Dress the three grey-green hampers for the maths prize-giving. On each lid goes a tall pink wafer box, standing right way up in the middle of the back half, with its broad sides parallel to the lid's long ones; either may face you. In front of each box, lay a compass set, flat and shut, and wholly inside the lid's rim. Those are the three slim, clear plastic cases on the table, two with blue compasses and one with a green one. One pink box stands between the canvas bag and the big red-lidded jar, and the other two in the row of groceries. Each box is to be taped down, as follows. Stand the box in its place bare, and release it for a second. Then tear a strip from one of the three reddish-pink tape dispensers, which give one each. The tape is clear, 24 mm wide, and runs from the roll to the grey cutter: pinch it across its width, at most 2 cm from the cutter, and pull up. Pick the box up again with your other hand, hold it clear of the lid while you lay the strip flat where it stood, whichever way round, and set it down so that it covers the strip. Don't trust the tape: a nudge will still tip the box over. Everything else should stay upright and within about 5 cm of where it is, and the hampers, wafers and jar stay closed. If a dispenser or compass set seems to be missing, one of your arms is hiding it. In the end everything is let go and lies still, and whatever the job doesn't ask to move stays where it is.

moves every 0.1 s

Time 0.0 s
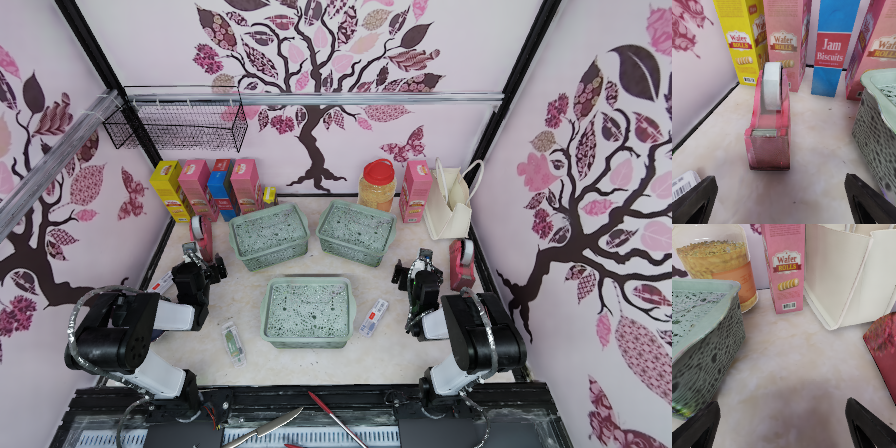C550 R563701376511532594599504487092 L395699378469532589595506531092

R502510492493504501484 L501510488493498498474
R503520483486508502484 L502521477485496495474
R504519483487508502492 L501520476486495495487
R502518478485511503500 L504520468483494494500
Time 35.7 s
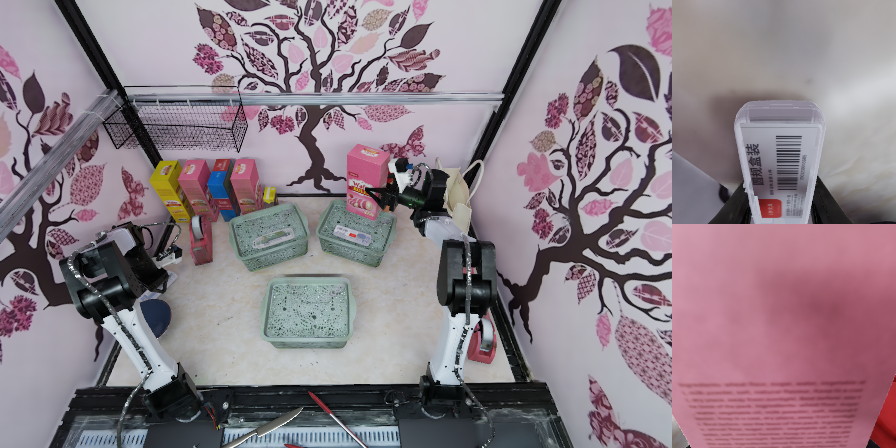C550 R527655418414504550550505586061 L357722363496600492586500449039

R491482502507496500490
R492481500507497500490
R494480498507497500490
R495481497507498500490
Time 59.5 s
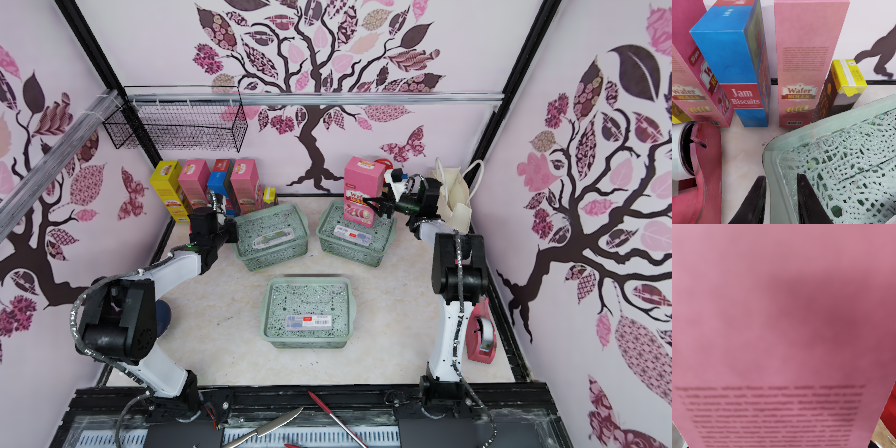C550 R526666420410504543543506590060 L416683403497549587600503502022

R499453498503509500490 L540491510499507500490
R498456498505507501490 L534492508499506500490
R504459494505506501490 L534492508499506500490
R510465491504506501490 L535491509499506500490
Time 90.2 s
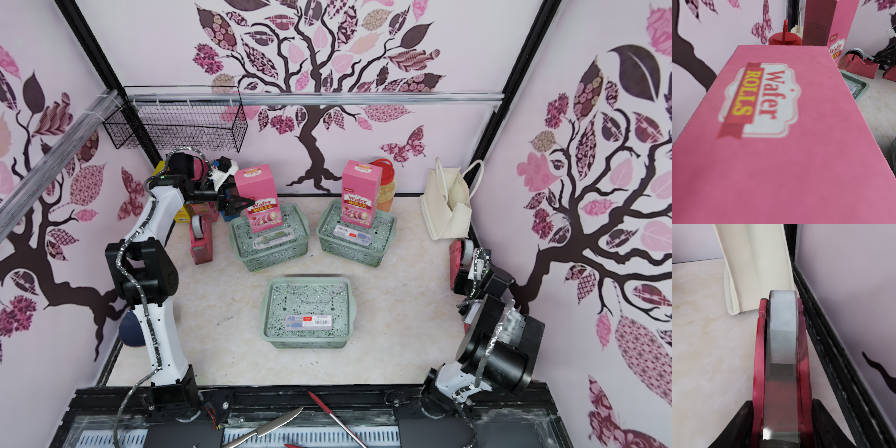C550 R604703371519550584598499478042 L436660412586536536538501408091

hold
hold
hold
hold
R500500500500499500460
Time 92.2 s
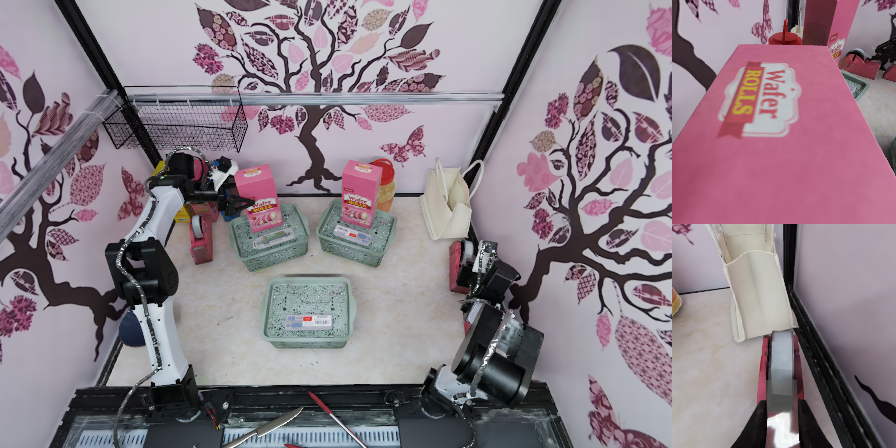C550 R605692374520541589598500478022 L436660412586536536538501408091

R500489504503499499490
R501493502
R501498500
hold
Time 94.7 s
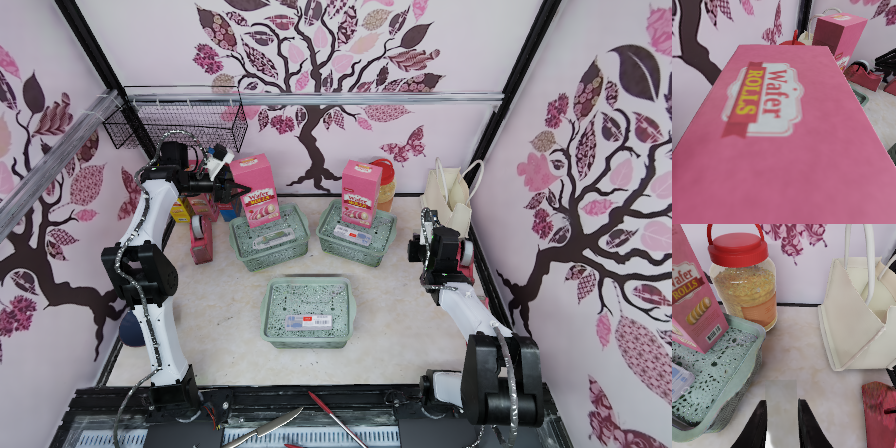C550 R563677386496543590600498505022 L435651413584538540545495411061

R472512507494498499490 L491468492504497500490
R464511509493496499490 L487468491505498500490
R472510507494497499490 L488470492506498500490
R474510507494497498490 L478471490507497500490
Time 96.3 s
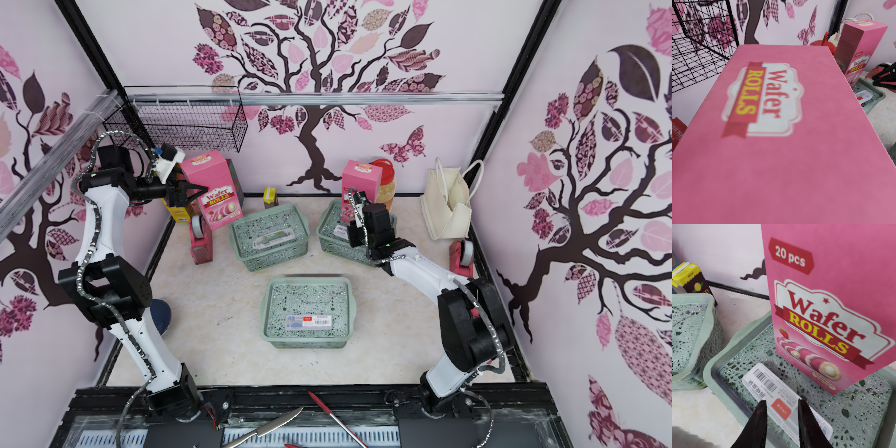C550 R515676397471551581594498535022 L408642403573539556562498422061

R470516507493496496490 L500488495505502499490
R461516508493494496490 L503487496505503499490
R470517505494496496490 L502487496505502499490
R471518504493496496490 L502486497505502499490
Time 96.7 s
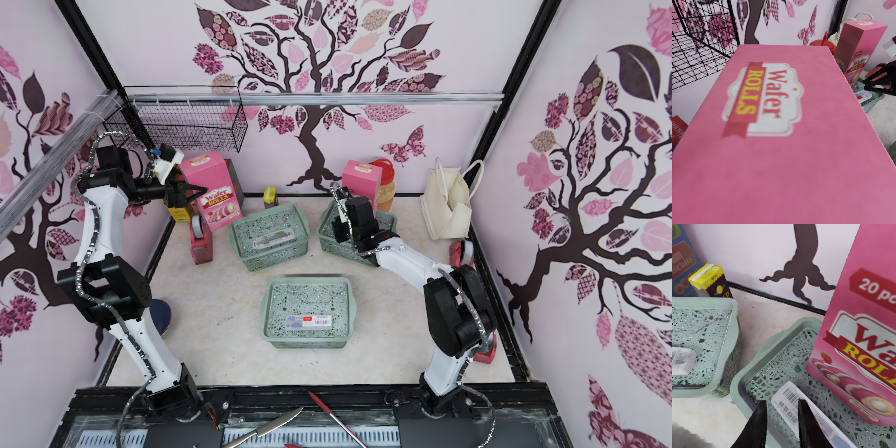C550 R503676400466553578591498541022 L408642402573539556562497421061

R469518505493495496490 L502487497505502499490
R461517508493494496490 L501490498504502499490
R470519504494495496490 L500493500503501499490
R470521503493495495490 L499497501
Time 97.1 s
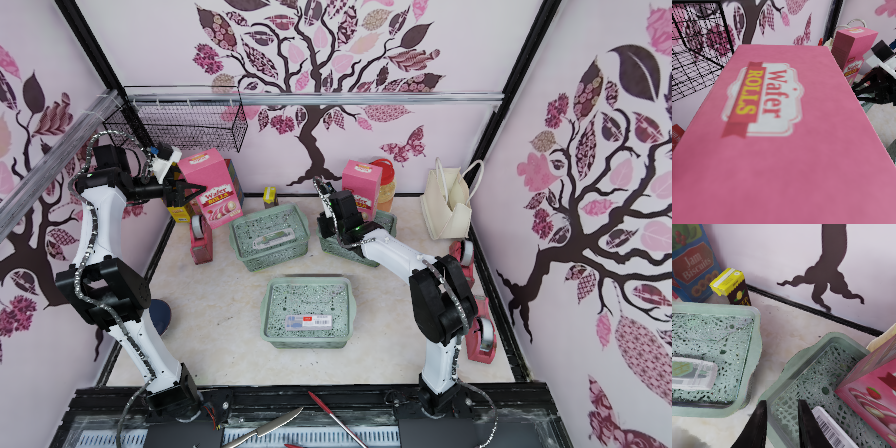C550 R492675403462554575588499547022 L408640401575536556560499420061

R469522504493494495490 L499498502
R460520507493493496490 L499499501
R469522502494494496490
R469524501493494495490
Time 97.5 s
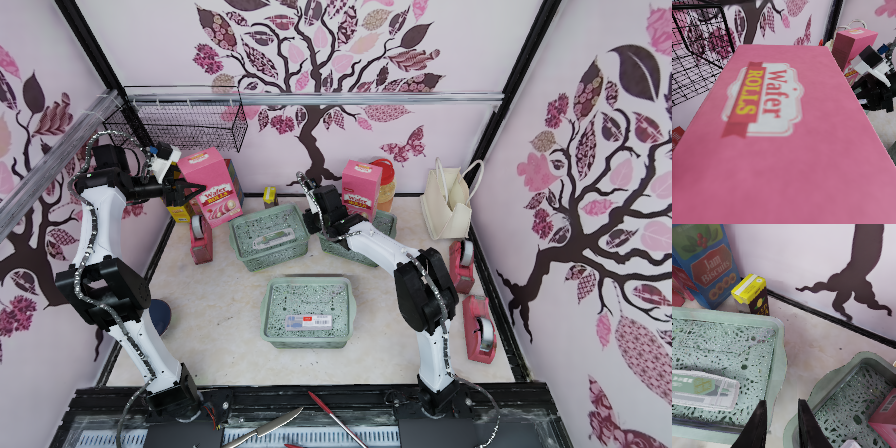C550 R481675406457556571585499552022 L408639401575536556560500420061

R468524502493493494490
R460522506494492495490
R470524501494493495490
R470528500493493494490
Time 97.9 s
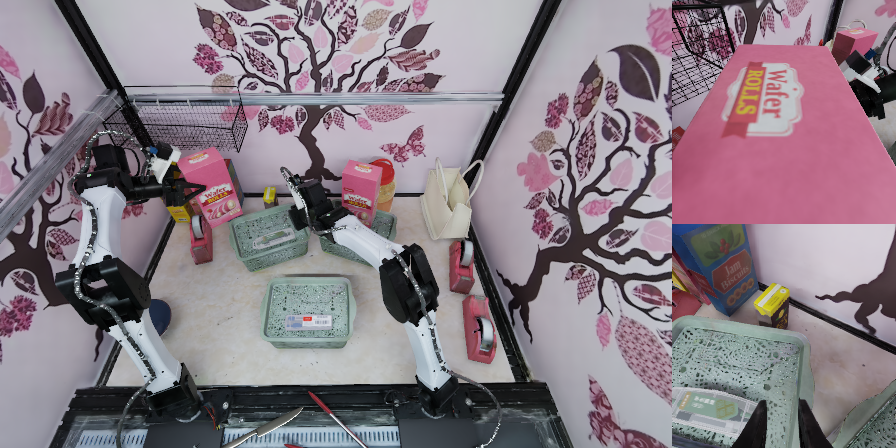C550 R470675409452556568582500557022 L408639401575535556560500420061

R468529501493493494490
R460526506495492494490
R469529500495493494490
R470533500495493494490
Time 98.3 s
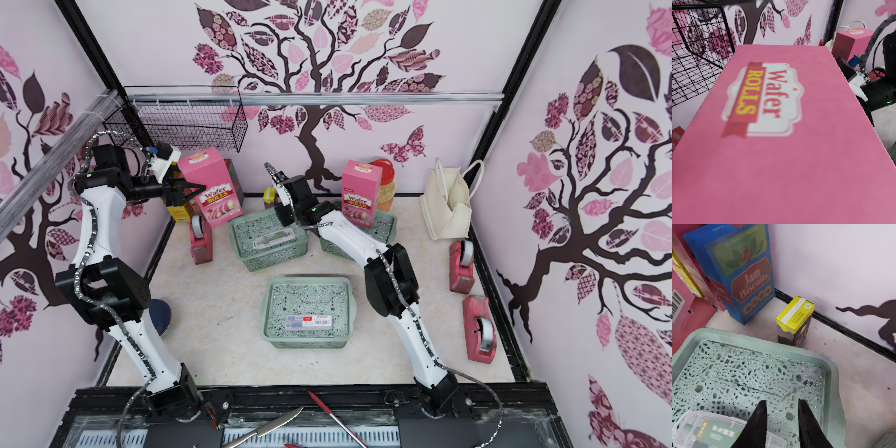C550 R458675412448556564578501562022 L408639401575535556560500420061

R470534503496494495490
R467531509498494496490
R473539507498496496490
R482545504497497495490
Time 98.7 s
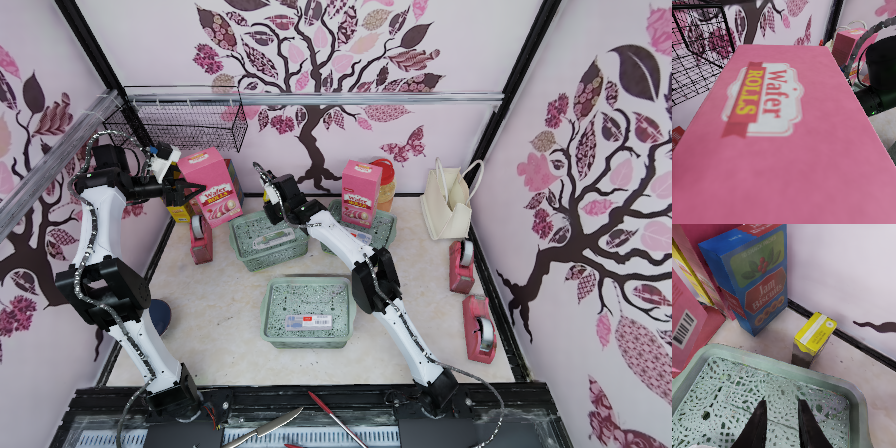C550 R448677415444554563575501566022 L408639401575535556560500420061

R489547503497498495490
R492541505498499496490
R494532504499499496490
R494526503500499497490
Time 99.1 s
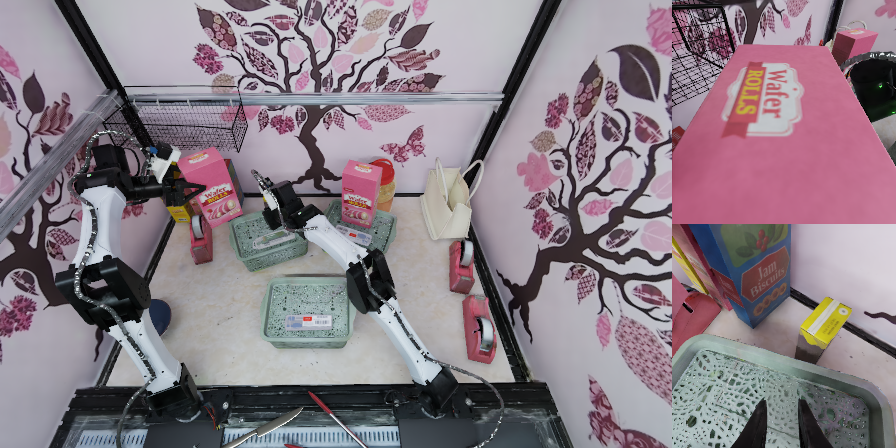C550 R446685416444556561575501567022 L408639401575535556560500420061

R495523503
R495526502499499497490
R495529502499499497490
R496532502498499496490
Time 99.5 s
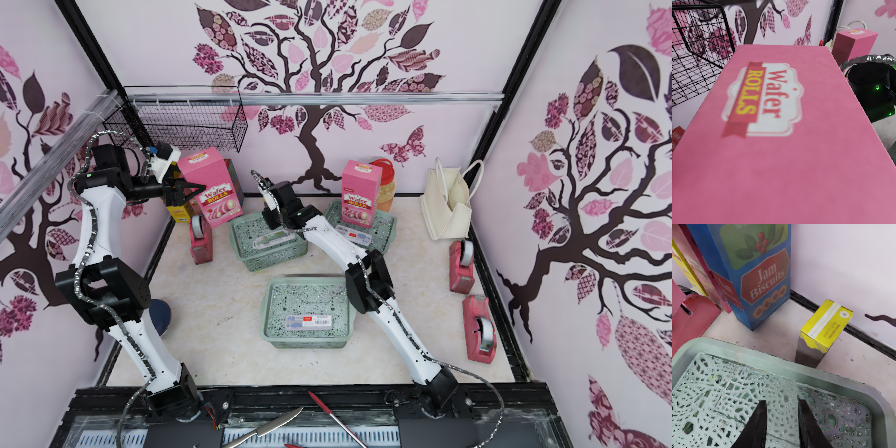C550 R445686417444556562574501567022 L408639401575535556560500420061

R496533501498499496490
R496529501498499496490
R497526500498499496490
R498523499499499496490
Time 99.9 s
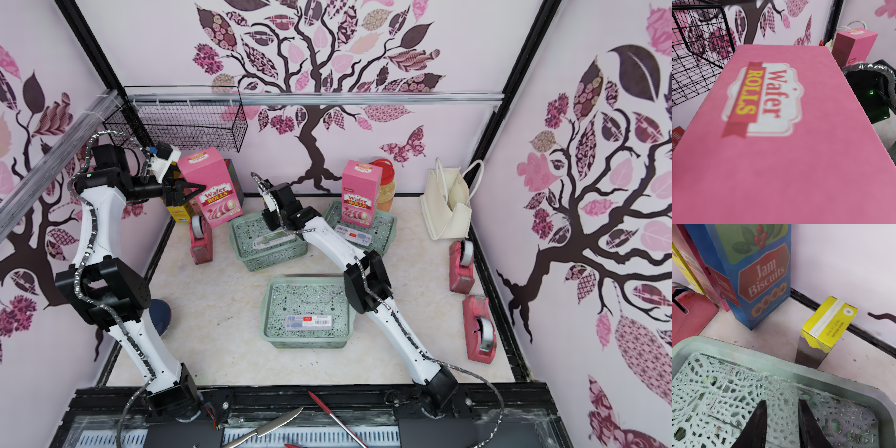C550 R445688418444555562574501567022 L408639401575535556560500420061

R499523498498499496490
R499524498498499496490
R499524498498499496490
R499523498498500496490
R499521498498500496490
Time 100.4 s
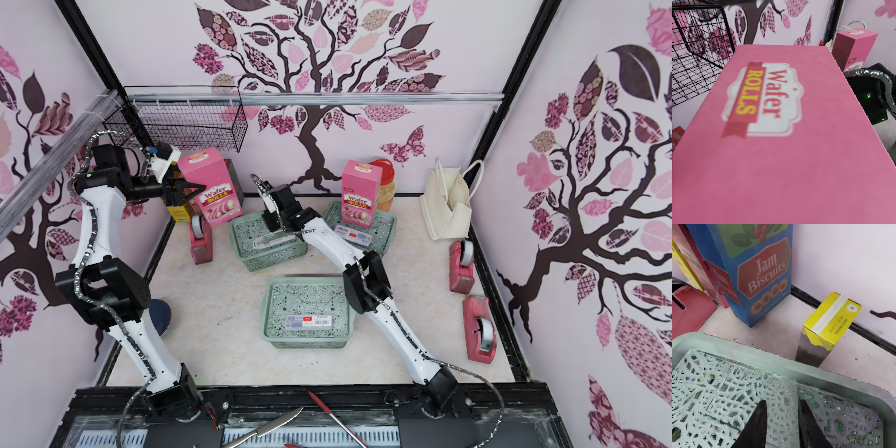C550 R444691418444557561574500567022 L408639401575535556560500420061

R500516498498500497490
R501508499
R502500500
R502498500
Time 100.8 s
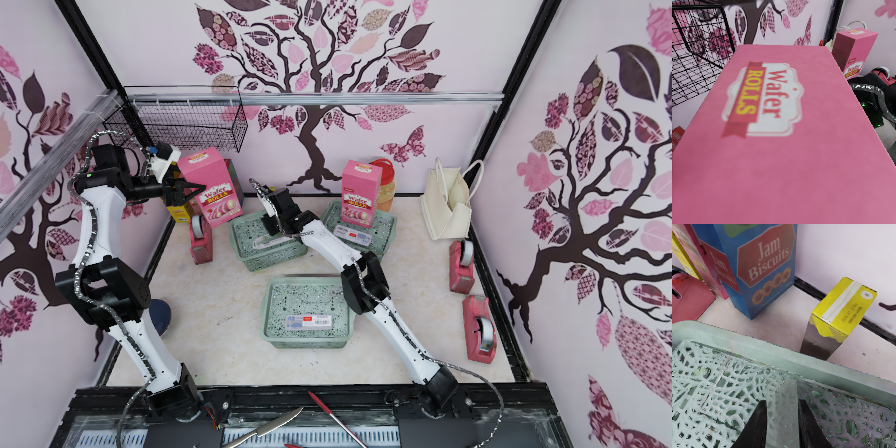C550 R444694417445558560573500568022 L408639401575535556560500420061

R502498500
R502498501
R502497501
R501497501
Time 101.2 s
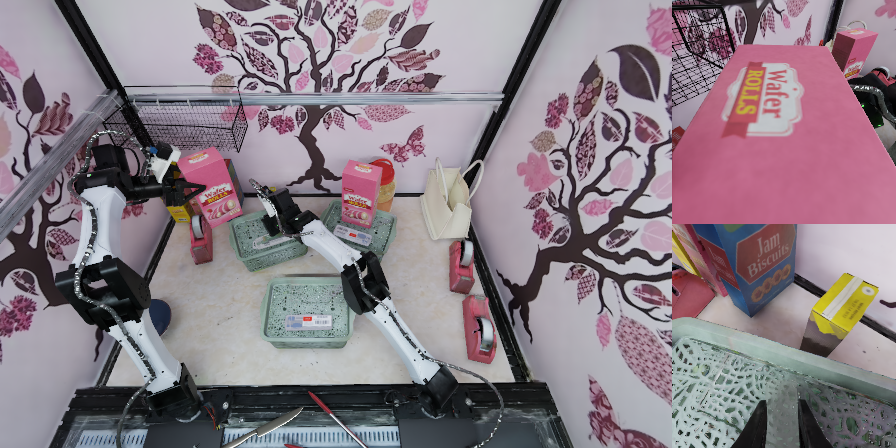C550 R444695417445559559573500568022 L408639401575535556560500420061

R501496501
R500496501
R500496501
R500496501
R500496501
R500496501
R500496501
R500496501
R500496501
R500496501501500501514
R500496501501500501514
R500497500501500501513
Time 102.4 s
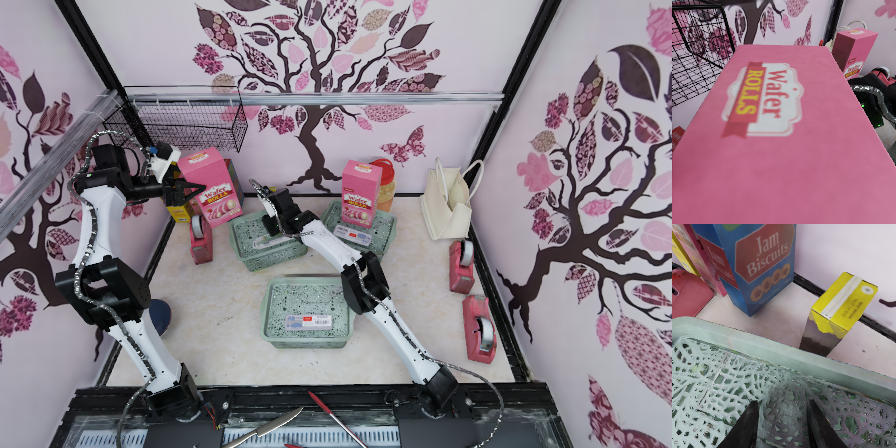C550 R444695417446559559574500568035 L408639401575535556560500420061

R499497500
R499497500
R500496500
R502493498
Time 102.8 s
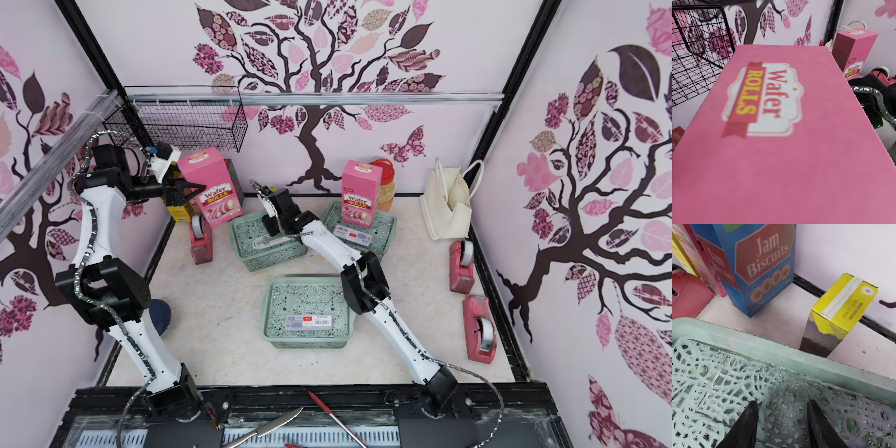C550 R444695417446559560574500568035 L408639401575535556560500420061

R503489496499500500500
R506481493
R507472492
R511464489499500500500
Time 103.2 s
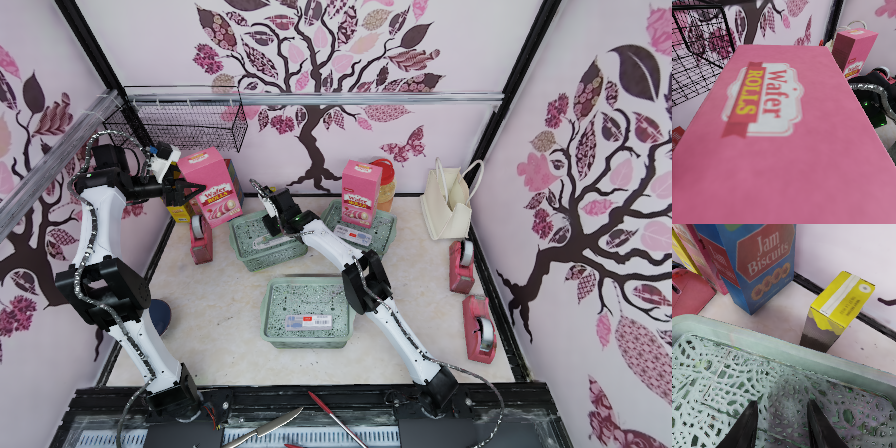C550 R445693415446560559574500568035 L408639401575535556560500420061

R514459487498501500500
R525467483495503499500 L509500504500501500490
R535477480492505497500 L517499508499503500490
R531490485492505497500 L517499508
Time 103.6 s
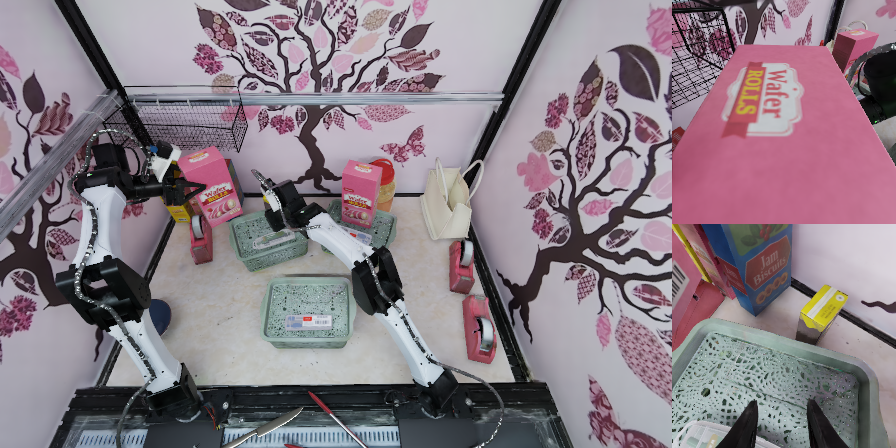C550 R451682411447561559575501566035 L409637402574535557560501420061

R534495487491506497500 L524501512500505500490
R537502486490506497500 L527511515497505499490
R539507482489506496500 L526515517496505499490
R541502481489506497506 L526518520496505499490
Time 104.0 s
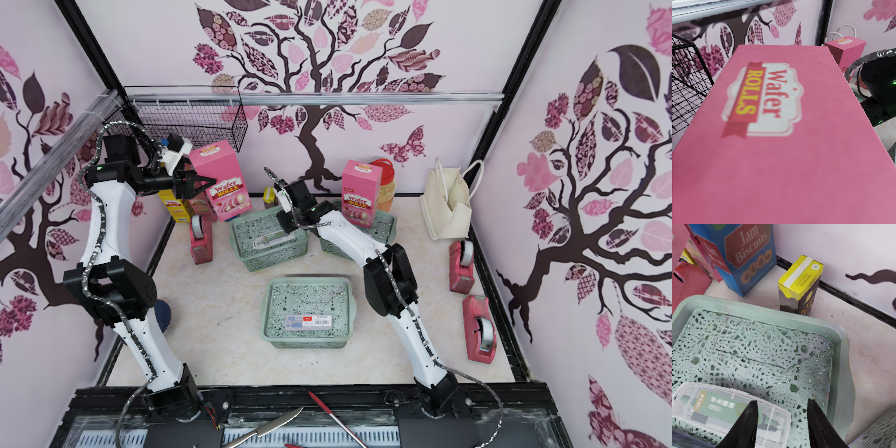C550 R462682407453568556578504562037 L418634403578535553555503417061

R541498481490507498506 L525518520496505499490
R543498479490507497500 L526519521496505499490
R531499483492505498500 L519518517497503499490
R532502483491505497500 L519519517497503500490
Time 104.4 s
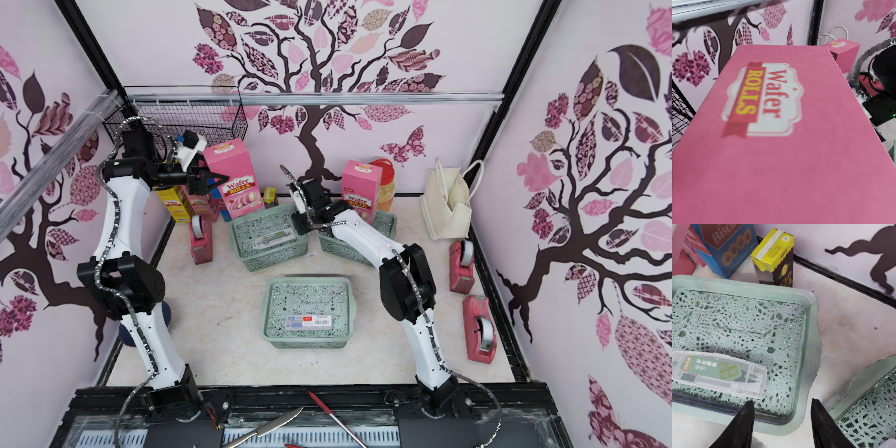C550 R474681402458572554582506556041 L425635407580534549551502414061

R534506481490505497500 L519521518497504500490
R542510476488506496500 L523523520497504500490
R535506480490505497500 L520524518496504500490
R534503480491505498500 L517524515496503500490
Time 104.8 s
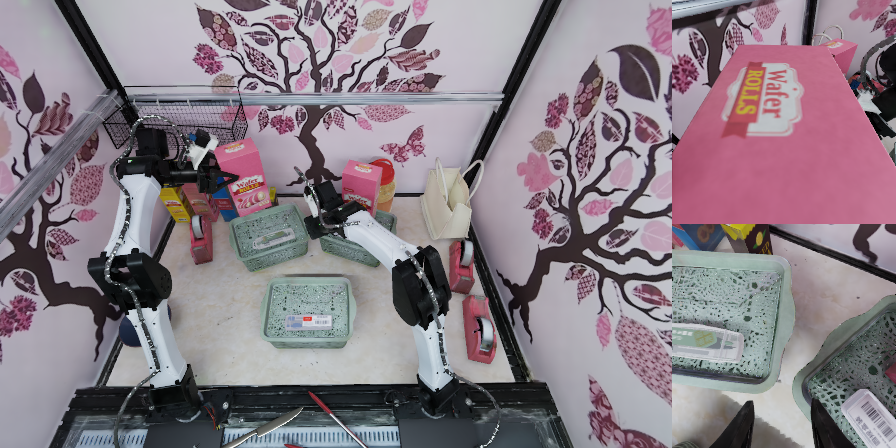C550 R485682398463578551586507551041 L431636409582534545548503412061

R534503479491504498500 L514522515497503500490
R540507474488505497500 L515523514497503500490
R532506479490504498500 L513522513497503500490
R532506479490504498500 L510521511497502500490
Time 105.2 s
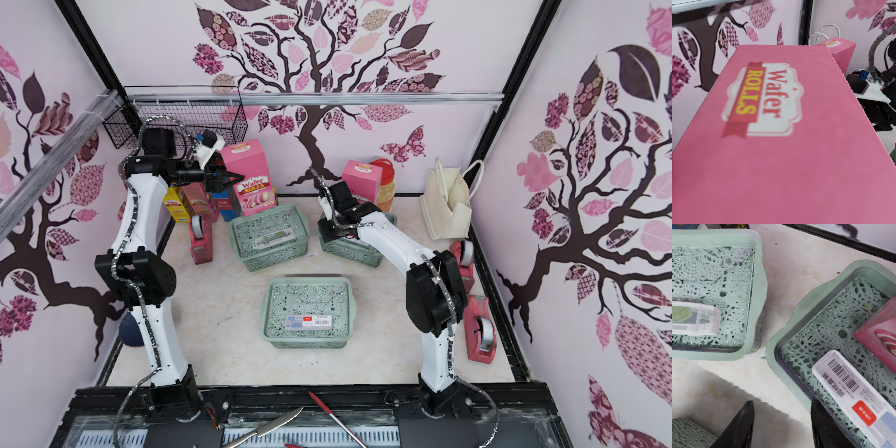C550 R496682393468581549589508546041 L434638411583535543545502411061

R534508476489504497500 L506518510
R540509472488505497500 L503517509
R532507477490504497500 L503517509
R532506476490504498500 L503517509
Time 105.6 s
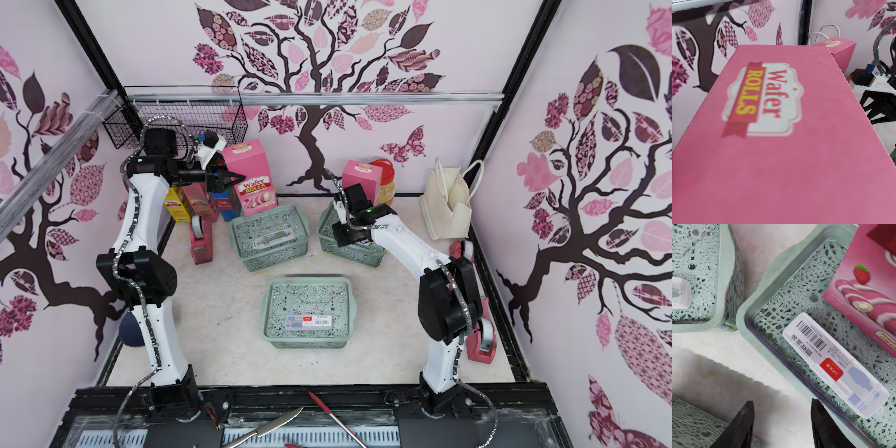C550 R507683389472585545591508540041 L434639411583535543545502411061

R533507475489504498500 L503516509
R539510471487504497500 L503513506
R532508476489503497500 L502506503
R532508475489503497500
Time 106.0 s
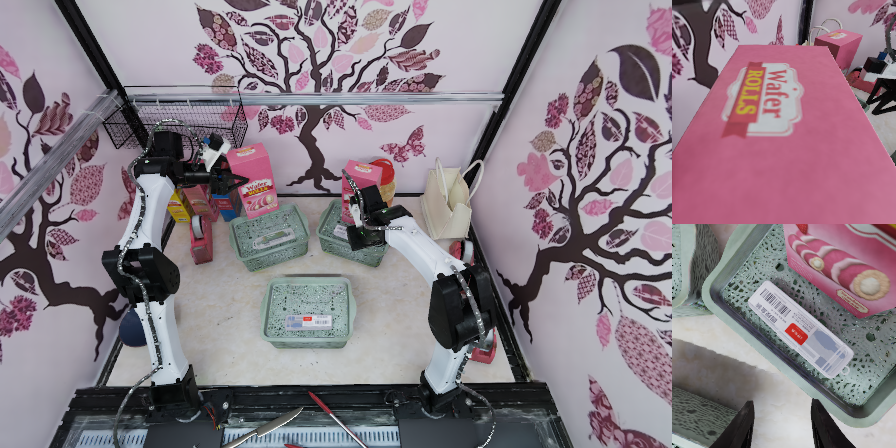C550 R518683384477588541594509533041 L435643413583536542545500411061

R533509473489502497500 L500498499
R539511469487503497500
R531508475489502498500
R531508475489502498500
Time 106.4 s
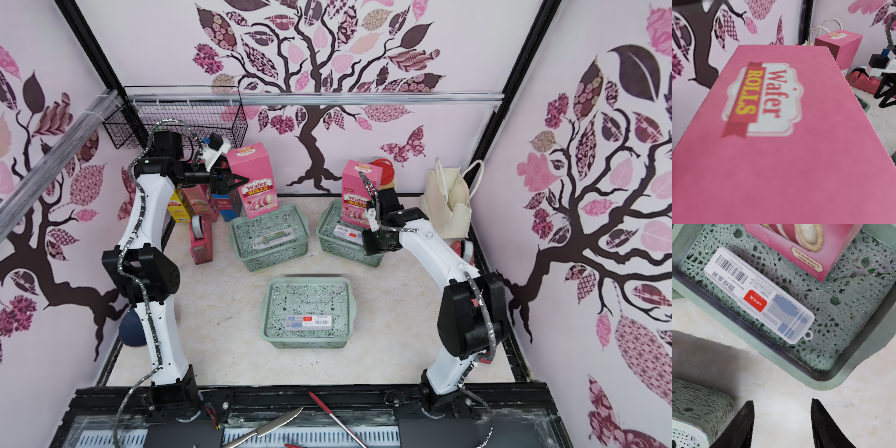C550 R529684379481591537596509527041 L435643414583536542545500411061

R532509473488502498500
R538511469487502497500
R530508474488502498500
R529508474488501498500
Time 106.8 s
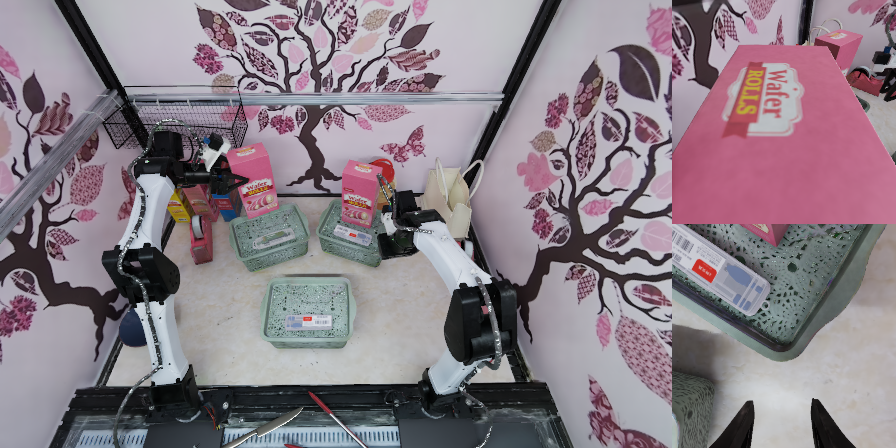C550 R540686375485594532597508521041 L435643414583536542545500411061

R530508473488502498500
R537509470487503498500
R529508473488502498500
R528507473488501499500
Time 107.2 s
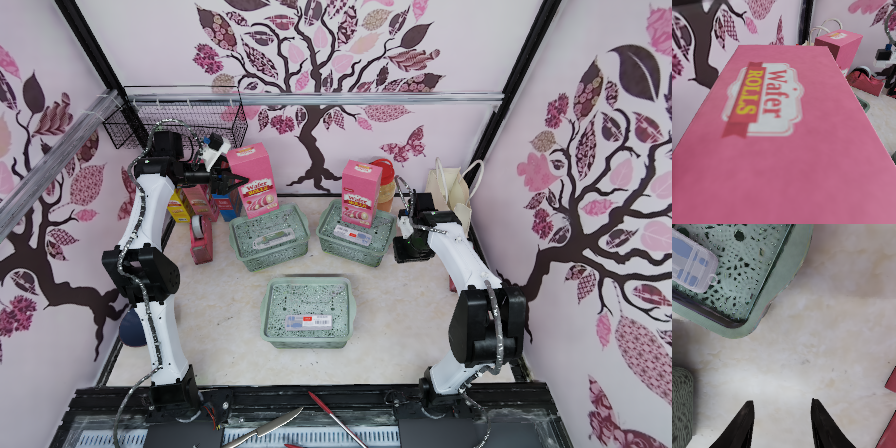C550 R552687371489596527599507515041 L435643414583536542545500411061

R530509472488501498500
R536509469486503498500
R529508473488502499500
R528507472488502499500
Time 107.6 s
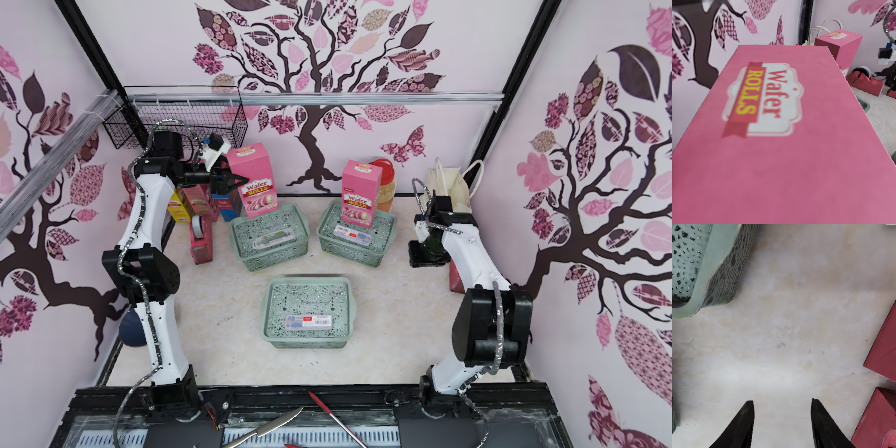C550 R563688367492597521599506509041 L435643414583536542545500411061

R530507471488502498500
R536508468486503498500
R528507472488502499500
R527507472487502499500
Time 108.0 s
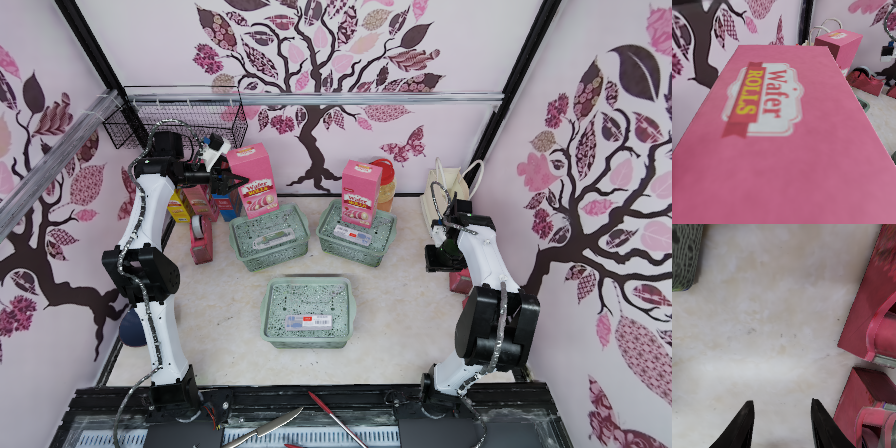C550 R574689362495599516600504503041 L435643414583536542545500411061

R529508472487502499500
R534508470486503499500
R538509470486505499500
R537510471485504500500
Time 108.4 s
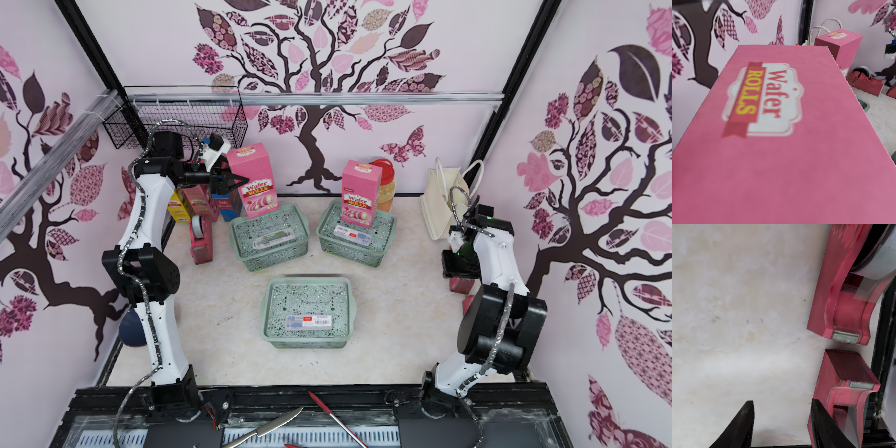C550 R585689358499599512600501496041 L435643414583536542545500411061

R529509475486503501500
R528507477487503501500
R525505479488502501500
R522504480489502502500
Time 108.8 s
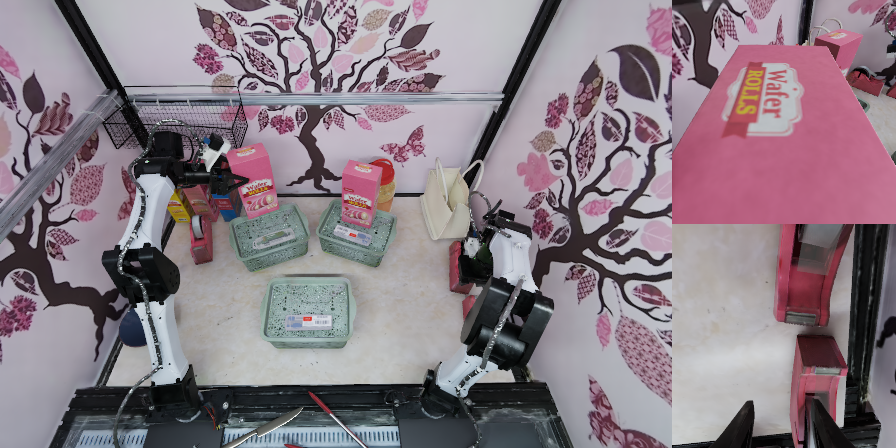C550 R597691352502600505599499489041 L435643414583536542545500411061

R518505481489502502500
R513505482490501503500
R510505484490501503500
R508504486491500504500
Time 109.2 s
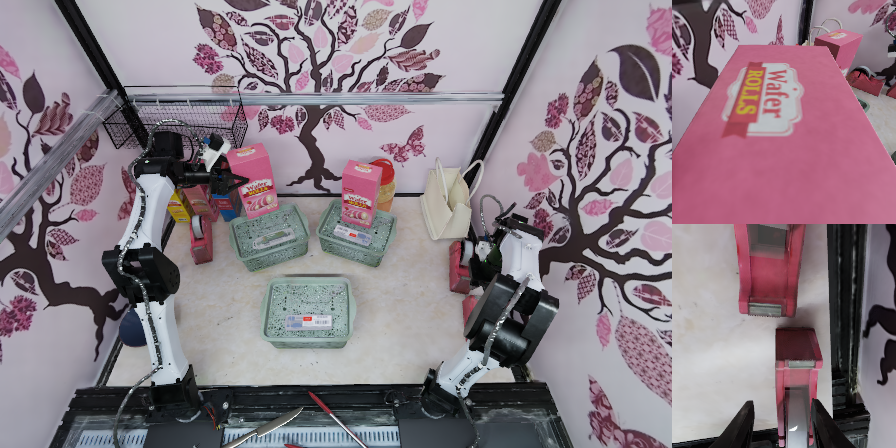C550 R603692350503600502599497485041 L435643413583536542545500411061

R504504488491500504500
R503504488492500504500
R502504488492500504500
R503504488493501505500
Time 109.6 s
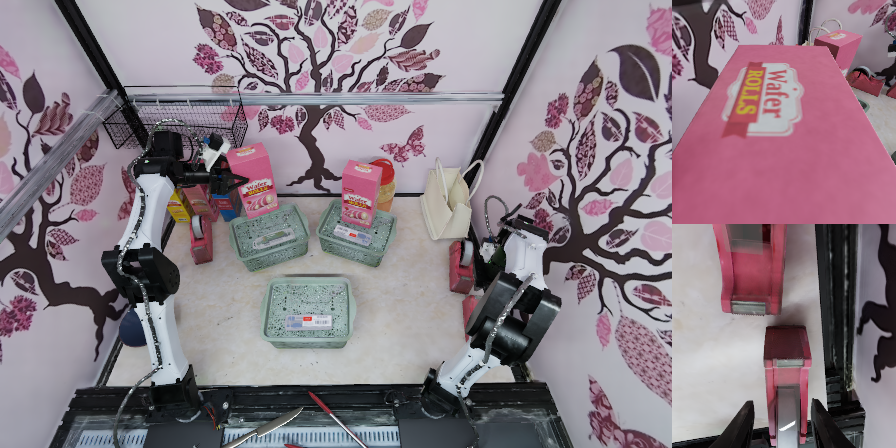C550 R606692349504600500599496484041 L435642413583536542545500411061

R504504489493502505500
R503504489493501505500
R499503490493500505500
R496503491493499505500
